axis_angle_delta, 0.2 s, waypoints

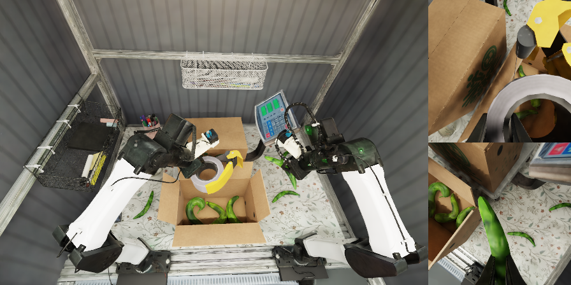R 225 -211 341, 40 28 -87, 60 -80 1, 13. L 232 83 368, 38 -49 -79, -86 -50 -10, 27. Camera -120 69 897, 63 -5 -77, -4 -100 3

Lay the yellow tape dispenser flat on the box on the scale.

right position: -1.0 4.3 0.8; rotation: -0.05 0.26 0.96 4.8; gripper: 0.0
left position: 3.8 1.2 2.7; rotation: -0.22 0.00 0.98 9.0; gripper: 0.0
